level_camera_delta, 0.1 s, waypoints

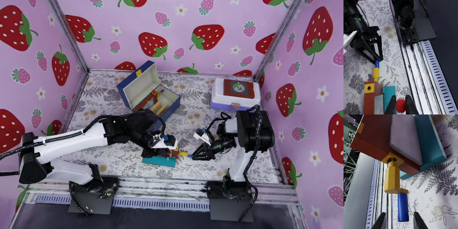R 119 851 329, -88 38 -28, 11 74 67, 33. L -11 696 281, 71 68 -18, -25 0 -97, 11. Camera 911, 1 83 56, 100 -1 0

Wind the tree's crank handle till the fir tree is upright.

R493503504505502500499 L500500500500498500489
